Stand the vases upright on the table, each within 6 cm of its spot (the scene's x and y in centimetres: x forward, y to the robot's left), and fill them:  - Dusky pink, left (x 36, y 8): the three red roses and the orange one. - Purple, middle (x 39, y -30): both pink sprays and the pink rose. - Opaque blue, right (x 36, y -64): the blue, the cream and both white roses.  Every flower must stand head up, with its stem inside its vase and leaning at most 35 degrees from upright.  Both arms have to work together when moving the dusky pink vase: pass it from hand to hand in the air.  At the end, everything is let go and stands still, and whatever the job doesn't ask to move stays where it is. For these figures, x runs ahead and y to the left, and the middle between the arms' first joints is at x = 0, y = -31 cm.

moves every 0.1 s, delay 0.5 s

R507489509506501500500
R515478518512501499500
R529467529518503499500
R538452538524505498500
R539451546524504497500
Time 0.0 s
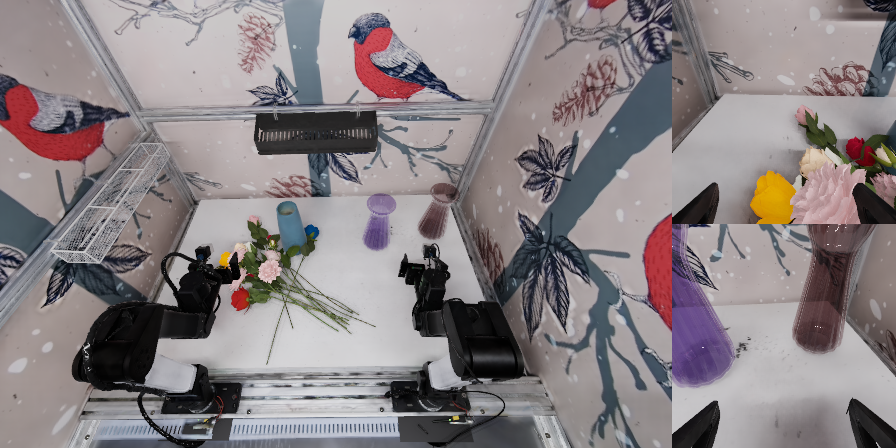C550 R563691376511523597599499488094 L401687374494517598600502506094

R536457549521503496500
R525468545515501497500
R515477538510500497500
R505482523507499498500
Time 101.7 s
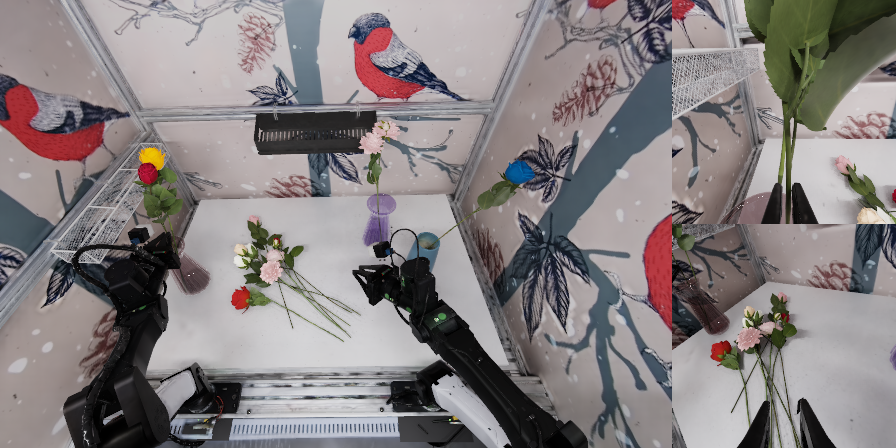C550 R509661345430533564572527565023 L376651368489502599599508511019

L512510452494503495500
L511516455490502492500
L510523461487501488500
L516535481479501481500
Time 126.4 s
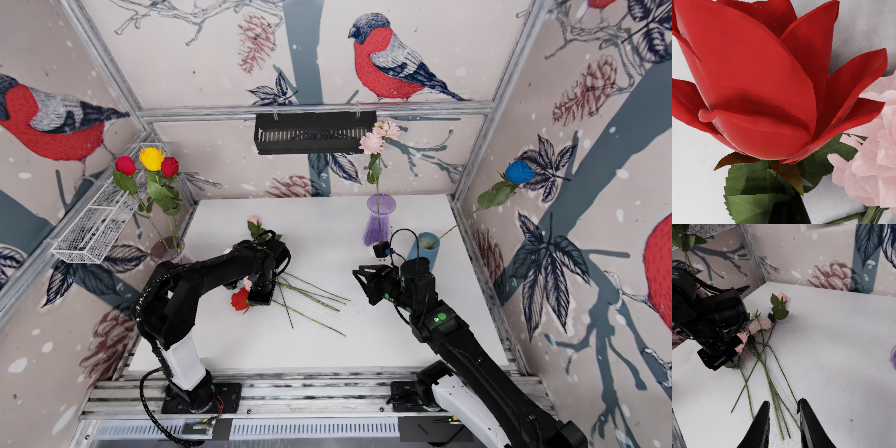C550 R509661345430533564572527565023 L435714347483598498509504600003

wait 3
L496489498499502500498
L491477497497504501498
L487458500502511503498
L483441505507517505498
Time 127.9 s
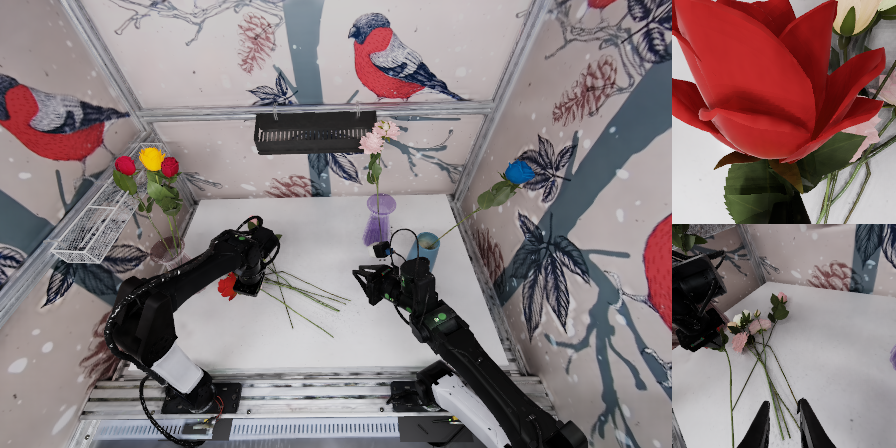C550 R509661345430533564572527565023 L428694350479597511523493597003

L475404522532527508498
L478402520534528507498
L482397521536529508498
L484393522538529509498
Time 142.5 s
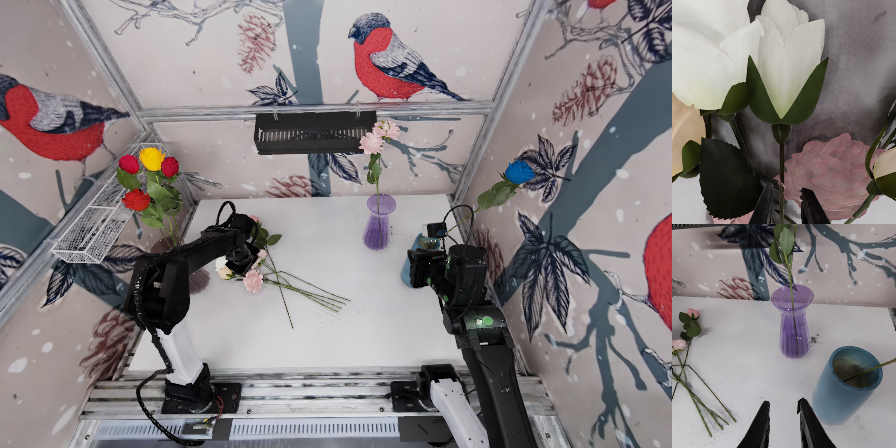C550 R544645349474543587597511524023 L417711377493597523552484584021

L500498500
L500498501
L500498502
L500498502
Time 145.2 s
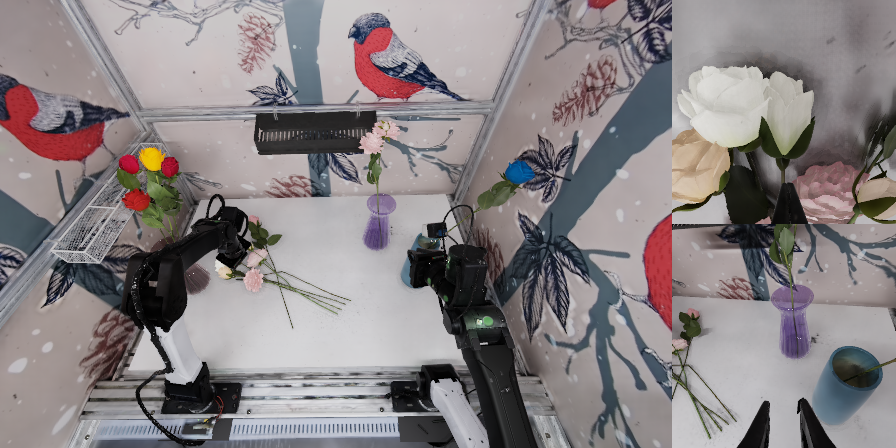C550 R544645349474543587597511524024 L408706381488596523552486584000

L470475511500503513500
L470473511500503513500
L471469512500504514500
L471466513501504515500
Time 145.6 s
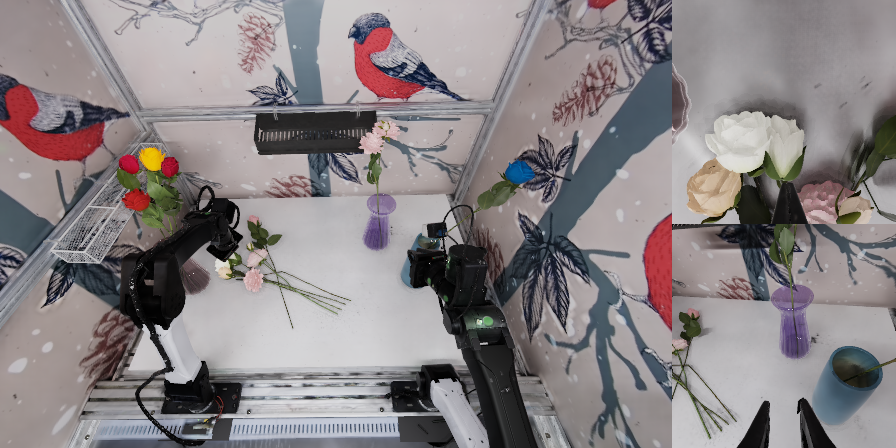C550 R544645349474543587597511524024 L401700386481595525553488584000

L473462515501505516500
L474460515501506517500
L478456517502507518500
L481454517503507519500
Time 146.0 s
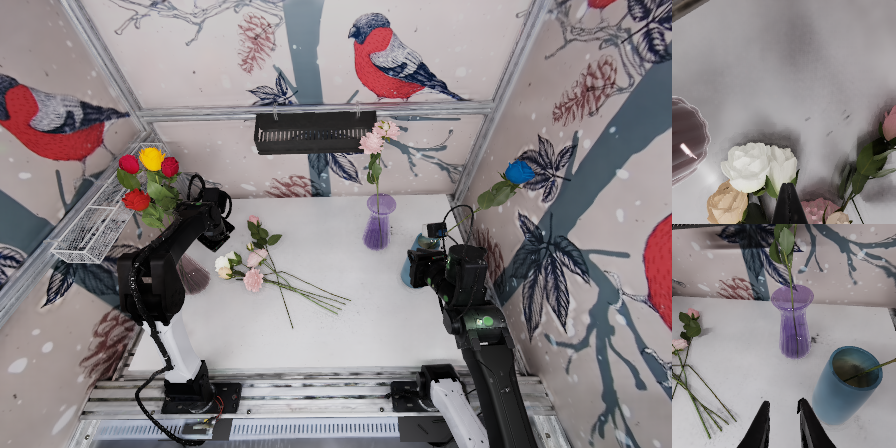C550 R544645349474543587597511524024 L393691391473592529556491582000

L487450517504508520500
L492447518504509520500
L499444518505510521500
L508442519506512521500
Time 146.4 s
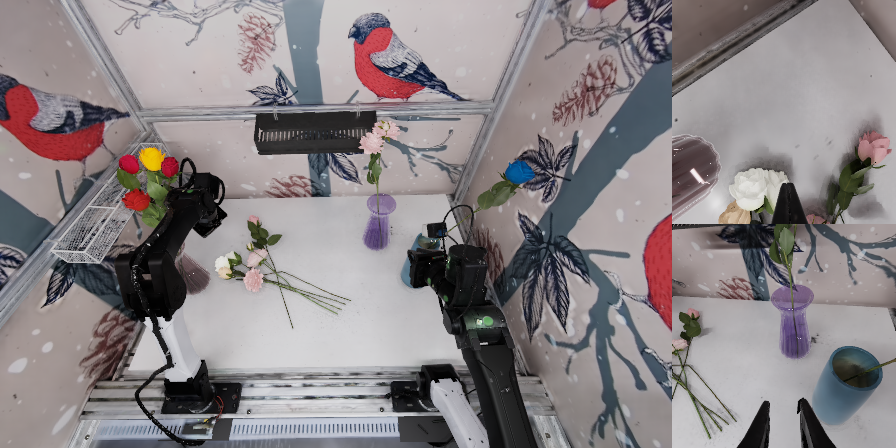C550 R544645349474543587597511524024 L387679398463586535560493579000

L516442516507513521500
L520441515508514520500
L524441513509514520500
L527440513510514519500
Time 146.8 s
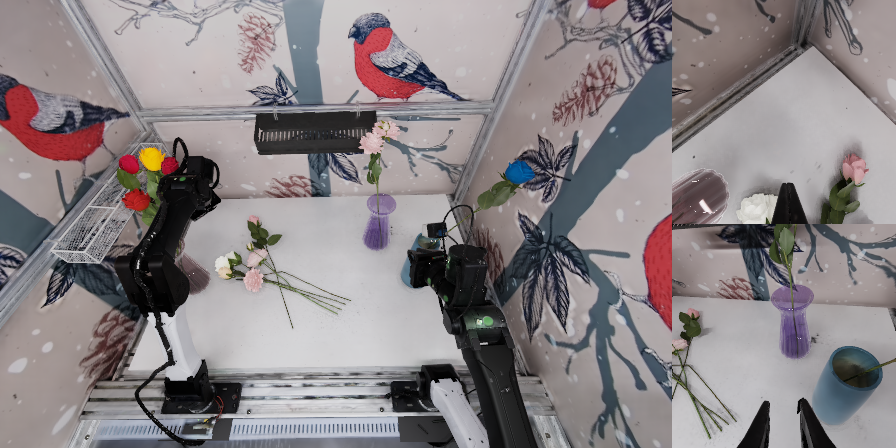C550 R544645349474543587597511524024 L383663405453576544566497575000

L530442511511514517500
L531443510512513515500
L526453507511510511500
L521460505510508508500
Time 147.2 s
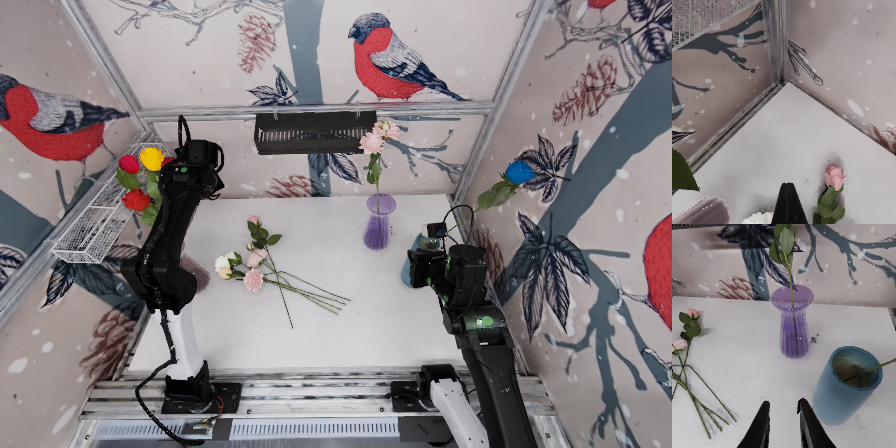C550 R544645349474543587597511524024 L389645411449564558576503564000

L511474504507504506500
L504484505505502504500
L500490505504500503500
L499491505504500503500
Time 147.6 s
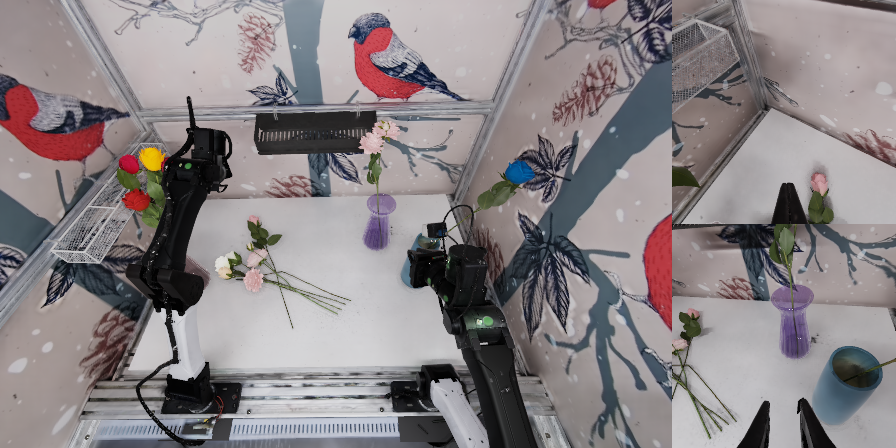C550 R544645349474543587597511524024 L400630413452551571585508552000

L499490504505499502500
L499489504505499502500
L499491503504499501500
L500494502
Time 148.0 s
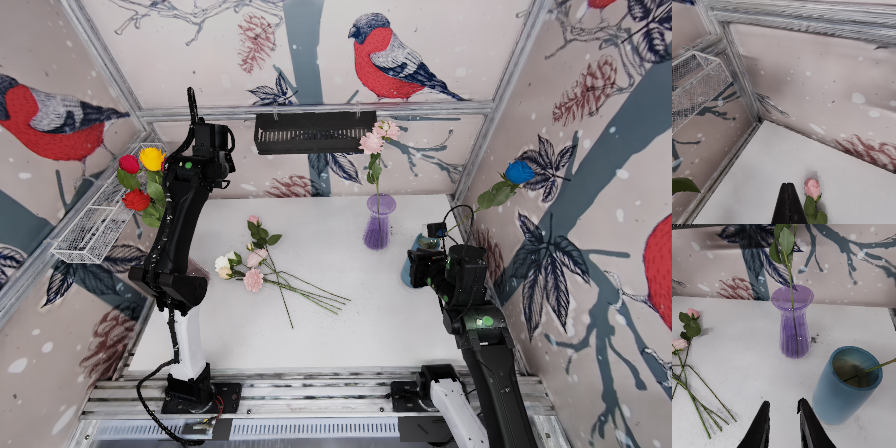C550 R544645349474543587597511524024 L404624413454546576587510547000

L501496501
L501497501
hold
hold
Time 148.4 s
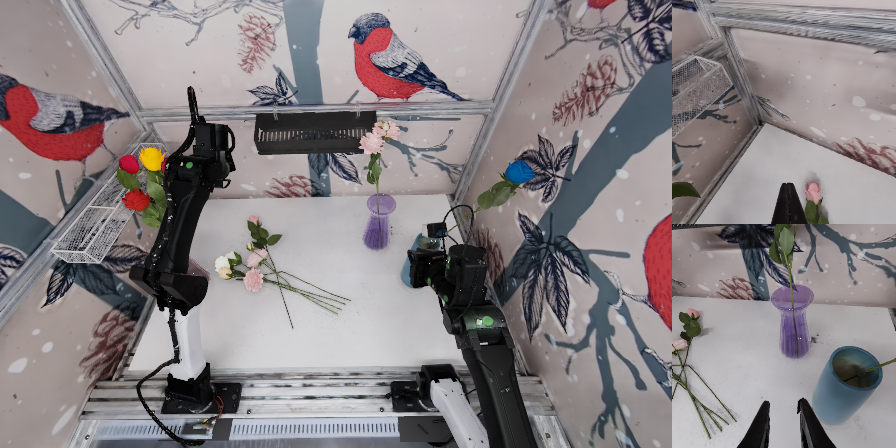C550 R544645349474543587597511524024 L404623414453544576587510548000

hold
hold
hold
hold
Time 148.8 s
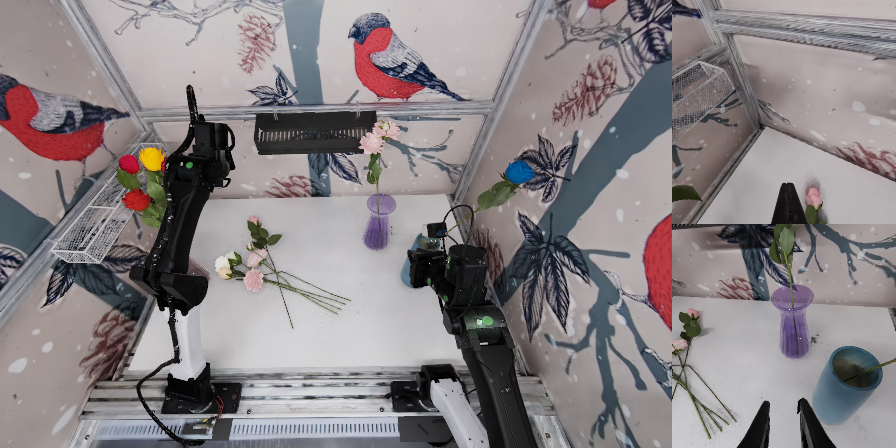C550 R544645349474543587597511524024 L404621415452542577587510549000

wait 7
L503516492497497493500
L506531485495494486500
L510552473491491479514
L513559462489489475507
L514555453491487472507
L515551452493486470500
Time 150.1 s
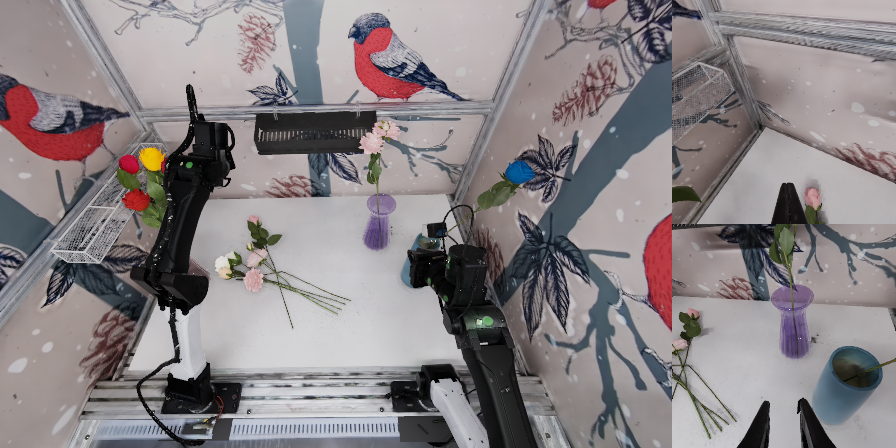C550 R544645349474543587597511524024 L404621415452543577587509549000

L515555451493485470506
L517561453491484469505
L520563453490484469505
L523563453489483469500
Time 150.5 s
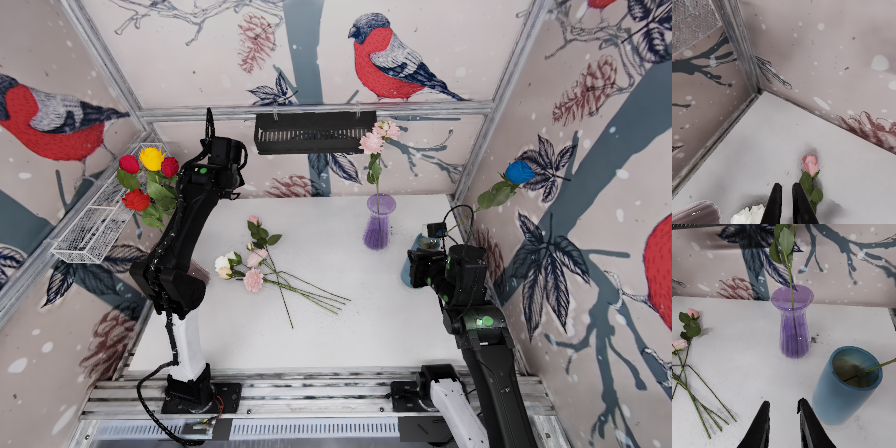C550 R544645349474543587597511524024 L407642409454560565583505555008

L523561453489484470500
L523558455490484471500
L517556465492486476500
L511554475494489481500
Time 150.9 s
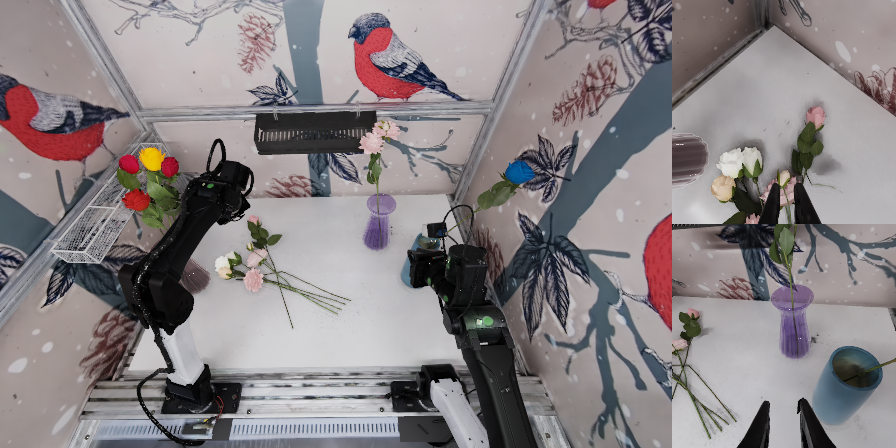C550 R544645349474543587597511524024 L411662395462578549574493567013

L503544486496492488500
L498536491497495494500
L496521496499497496500
L496515496498498498500
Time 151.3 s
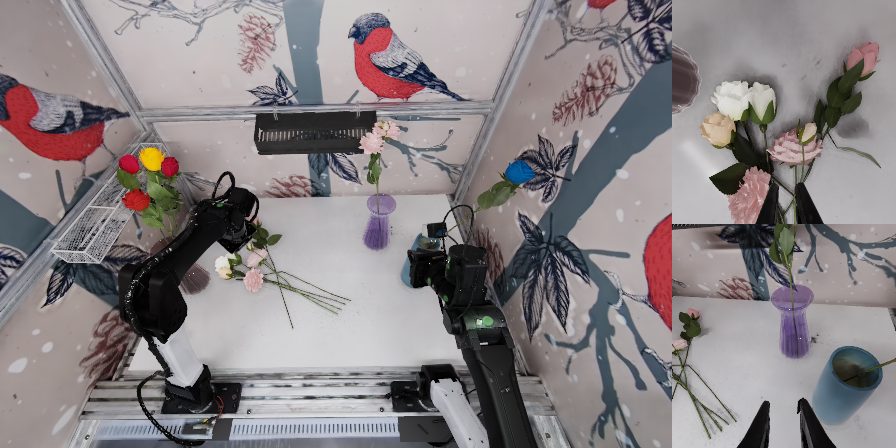C550 R544645349474543587597511524024 L416685380476592531560489579014

L497511494497498498500
L497509493497499498500
L497508491496499498500
L497509491496499499500
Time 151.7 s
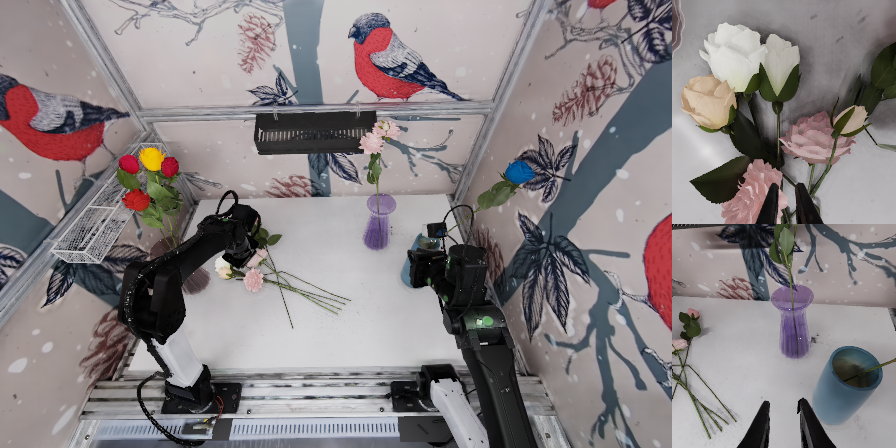C550 R544645349474543587597511524024 L418698376484595525553487584014

L498507491496499499500
L499505493
L499503495
L499502496
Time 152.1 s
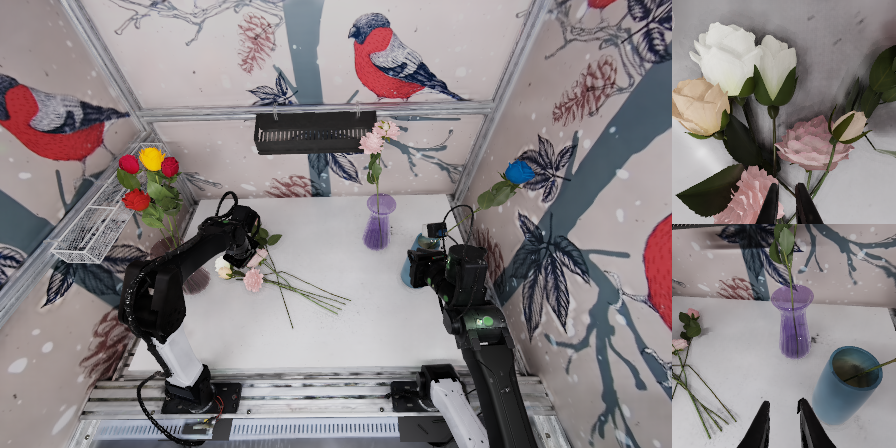C550 R544645349474543587597511524024 L418699377485595526553485584014

L499501497
L500500498
hold
hold
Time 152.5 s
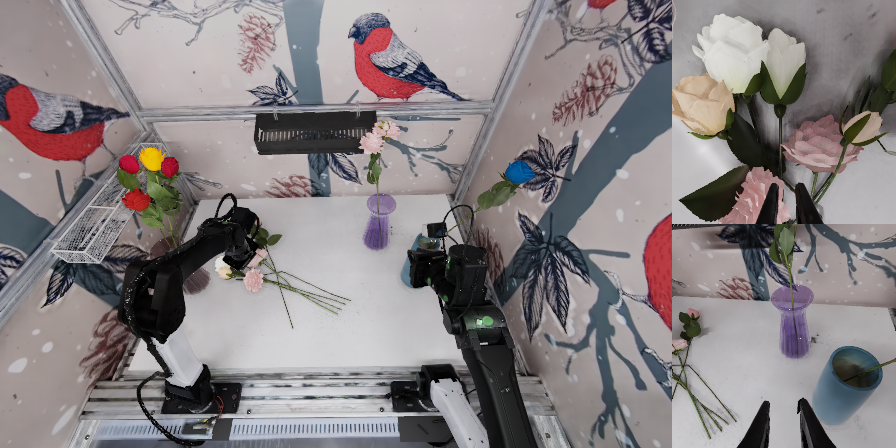C550 R544645349474543587597511524024 L417701376486596524552486584014

hold
hold
hold
L493501507502499500500
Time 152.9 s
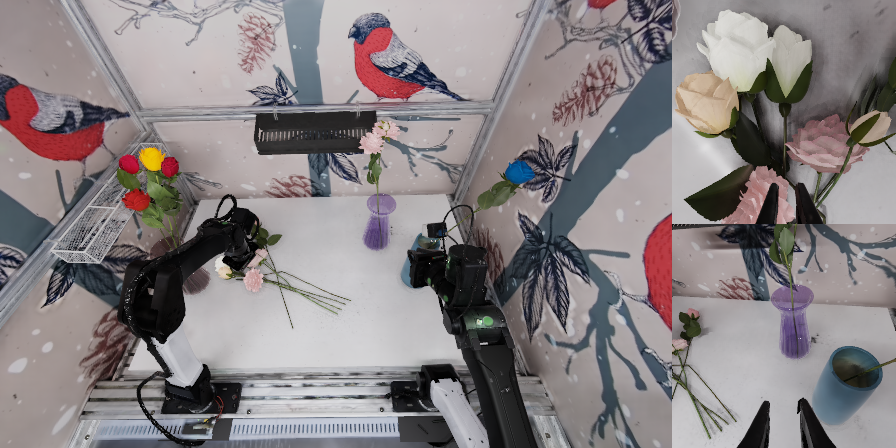C550 R544645349474543587597511524024 L417701375486596523552488585014

L486503513503499500500
L483508516504498499500
L484513518505498499500
L492517516504500499500
L497520513503501500500
L499519512503502500500
L498518511503502500500
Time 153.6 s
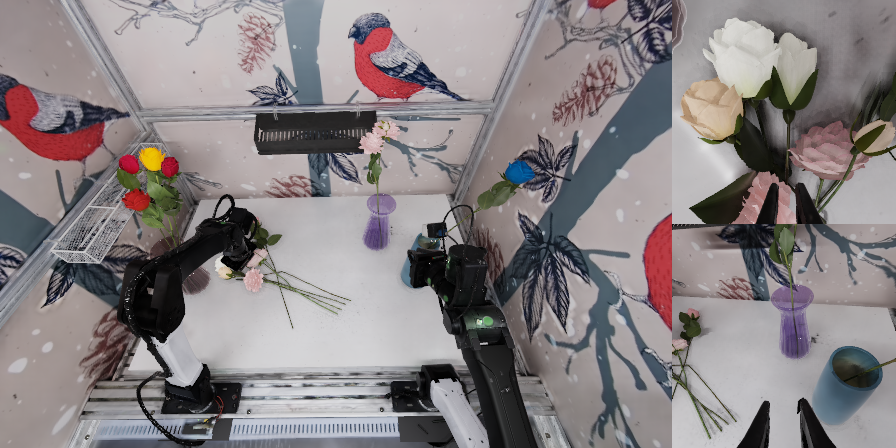C550 R544645349474543587597511524024 L413702376485596523549487586014

L498515510502502500500
L497515508
L499510507
L499505505
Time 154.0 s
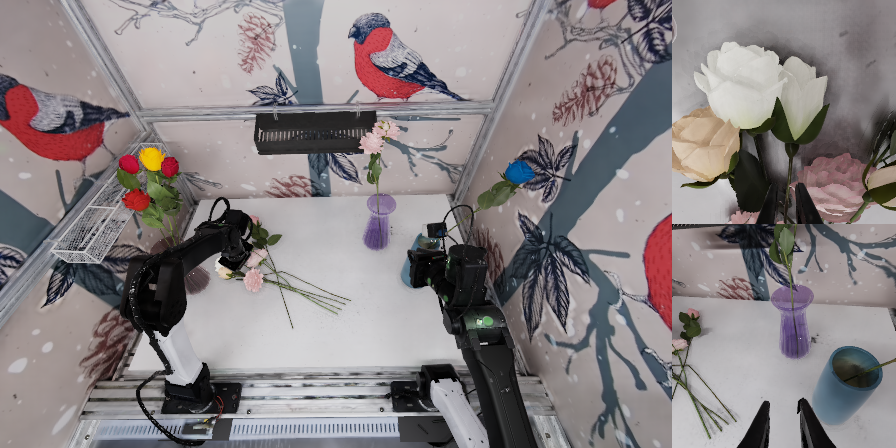C550 R544645349474543587597511524024 L411708378485596523547487587014

L500501506
L500500505
L500500504
L500500504
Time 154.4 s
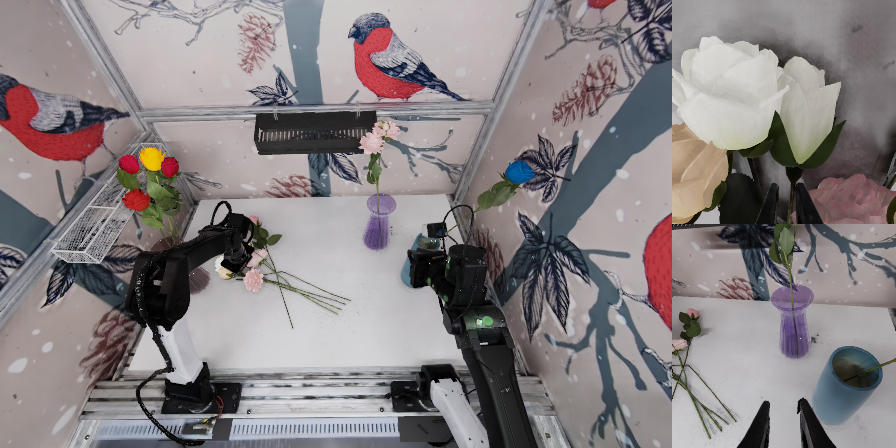C550 R544645349474543587597511524024 L410713379484596523547487587014

L500500503
L500500503
hold
hold
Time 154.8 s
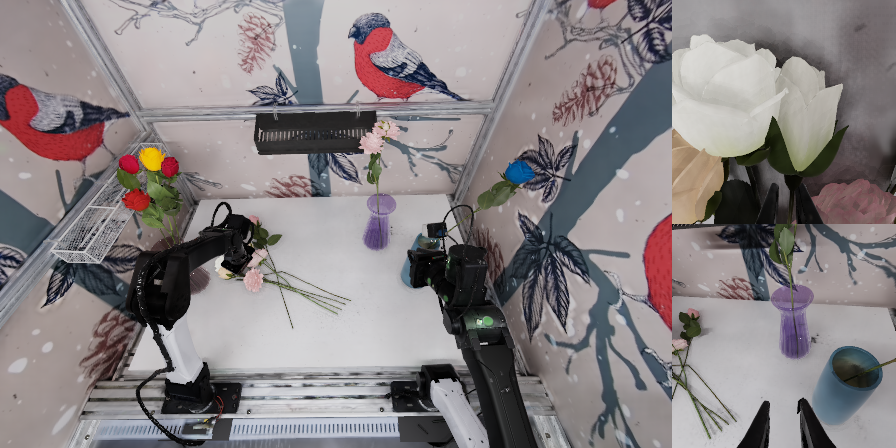C550 R544645349474543587597511524024 L410714379485596523547486587014

hold
hold
L500501500499499500486
L500501500500499500486
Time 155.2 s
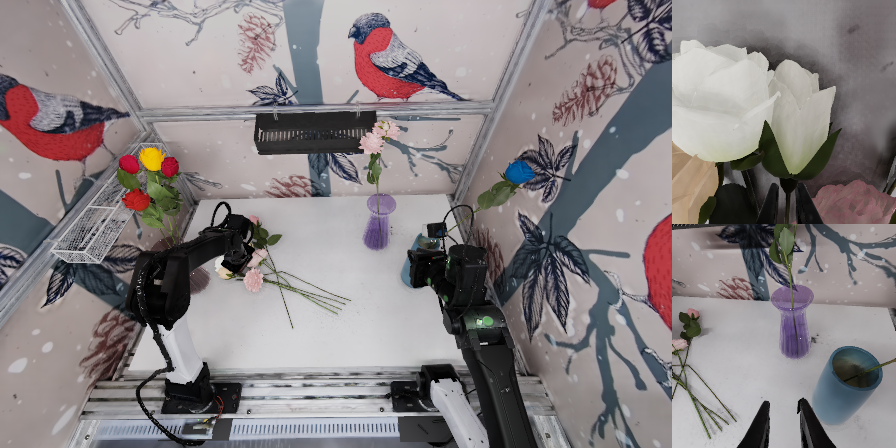C550 R544645349474543587597511524024 L410714380485596525548485586014

hold
hold
L499500499499500500500
L499499499
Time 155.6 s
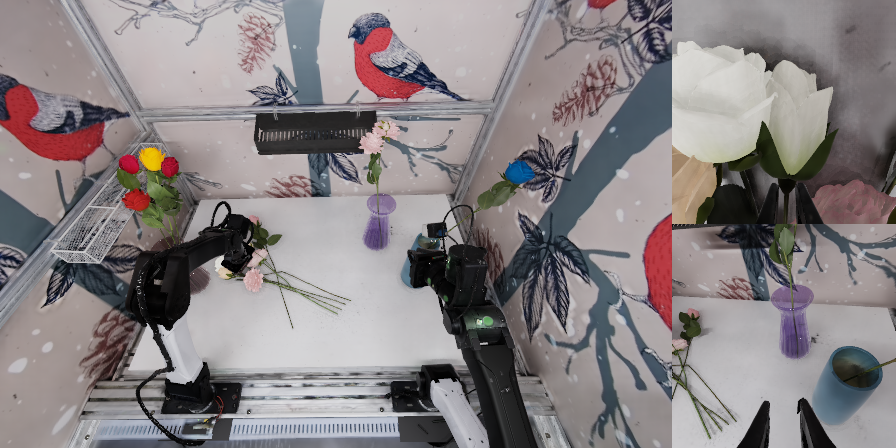C550 R544645349474543587597511524024 L410714380485596525549485586009

L492494502499501502500
L485490505500501504500
L480485509500502505500
L477481512501502506500
L476478514502502508500
L476477513502503509500
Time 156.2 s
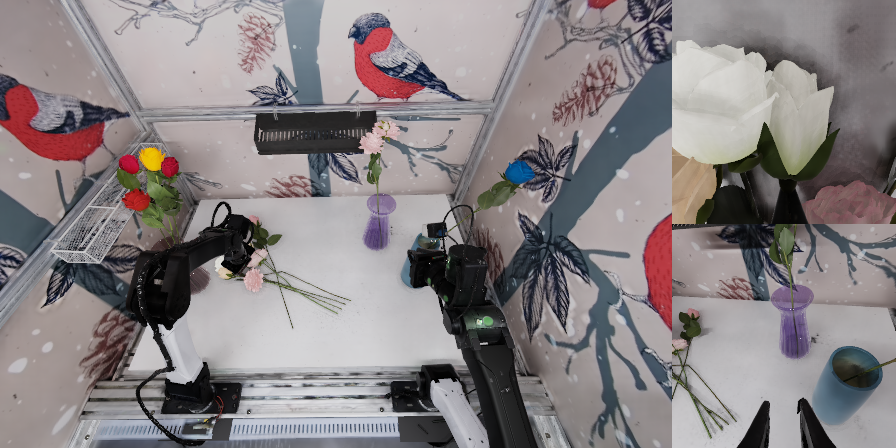C550 R544645349474543587597511524024 L410714380485596525549485586000

L476476513501503509500
L474475514501503510500
L473473516501503511500
L472472515501503512500
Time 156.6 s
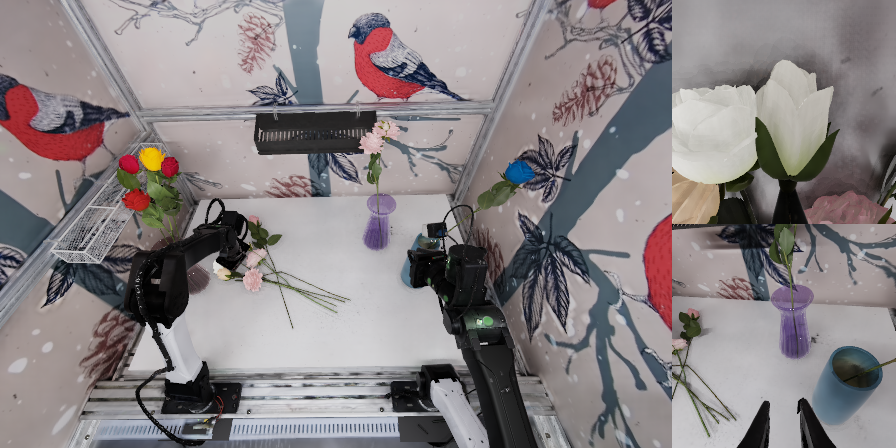C550 R544645349474543587597511524024 L405711383483595525549486586000

L473469516501504512500
L472467516502504513500
L473465517502504514500
L473463518502504515500
